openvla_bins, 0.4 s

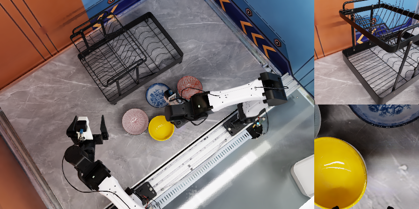R 78 55 1341, -30 18 94, 79 -51 35, 39. L -249 54 1191, -3 -88 48, 100 -3 0, 93. Camera 1426, 0 -28 -96

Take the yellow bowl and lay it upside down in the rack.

116 128 142 128 120 131 107 128 128 129 127 128 128 255
